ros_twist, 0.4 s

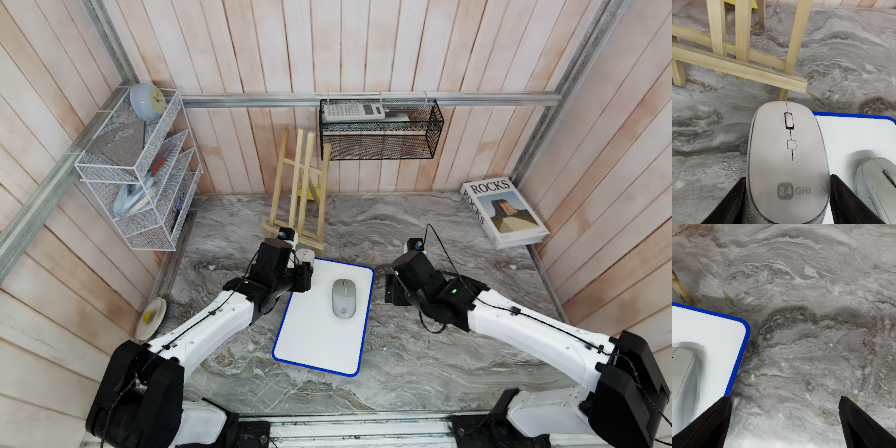R 299 -119 153, 65 7 -76, 2 -100 -8, 76. L 356 144 137, 66 -31 -68, -24 -95 20, 56. Camera -104 60 881, 63 -2 -77, -3 -100 0

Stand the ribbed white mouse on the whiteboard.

right_twist: {linear: {x: 0.034, y: -0.280, z: -0.009}, angular: {x: -0.09, y: -0.02, z: 0.16}}
right_gripper: {position: 0.076}
left_twist: {linear: {x: -0.151, y: -0.083, z: -0.005}, angular: {x: 0.20, y: -0.11, z: 0.12}}
left_gripper: {position: 0.042}
